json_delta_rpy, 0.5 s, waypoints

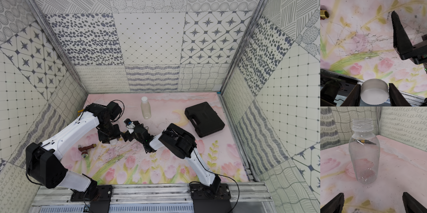R 359 169 77, 62 75 -24, 77 -64 1, 85. L 224 200 168, -4 1 -100, 38 -93 -2, 40. Camera -129 -58 879, 63 0 -77, -1 -100 -1

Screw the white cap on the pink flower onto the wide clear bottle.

{"right": {"position": {"x": -4.3, "y": 10.6, "z": 5.3}, "rotation": {"roll": 0.5, "pitch": 0.0, "yaw": 1.3}, "grip": 1.00}, "left": {"position": {"x": 1.1, "y": 3.1, "z": 15.6}, "rotation": {"roll": -0.3, "pitch": -1.4, "yaw": 48.7}, "grip": 0.40}}
